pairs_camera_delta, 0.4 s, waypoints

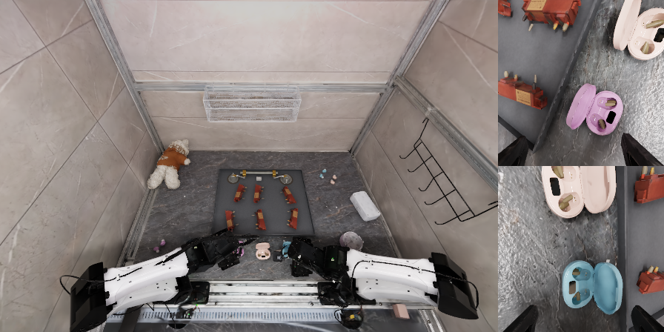R 176 348 800, -27 22 94, 9 -96 26, 84. L -72 315 800, 28 17 94, 39 88 -28, 83. Camera 902, 1 -64 -77

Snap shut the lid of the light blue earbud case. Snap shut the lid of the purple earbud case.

R: position x=-2 y=-6 z=-1 rotation rx=+0.8 ry=-0.6 rz=+1.0 grip=+1 | L: position x=+15 y=+21 z=-2 rotation rx=+3.9 ry=+6.4 rz=+20.6 grip=+1
